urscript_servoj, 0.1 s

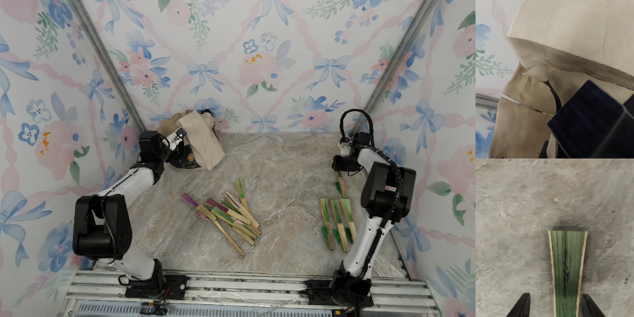R joints -16 126 93 -32 -8 -14, 503 -428 41, 45 1 -89, -1 -100 -2, 42. L joints 3 94 61 11 -2 53, 500 328 214, 92 6 -39, -27 -62 -74, 6. Camera -94 2 850, 62 4 -78, 3 -100 -3
servoj([-0.2840, 2.2047, 1.6287, -0.5498, -0.1355, -0.2359]) # right
rq_move(140) # right
servoj([0.0455, 1.6435, 1.0663, 0.1879, -0.0343, 0.9227]) # left
rq_move(237) # left

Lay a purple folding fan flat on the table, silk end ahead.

servoj([-0.1743, 2.0097, 1.5675, -0.6380, -0.1160, -0.2114]) # right
rq_move(142) # right
rq_move(255) # left
